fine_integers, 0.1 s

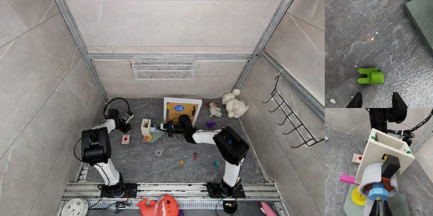R 331 80 152, 18 96 -23, 92 -8 39, 7. L 404 315 53, 43 -29 -86, -56 -83 0, 36. Camera -120 63 901, 64 0 -77, 0 -100 0
33062,7989,15215,-12965,-16390,-14672,682,40373,31485,5328,27618,-8430,7630,3639

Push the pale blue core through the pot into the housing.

33037,9376,14506,-12844,-16383,-14546,540,40348,31476,5313,27618,-8428,7629,3668
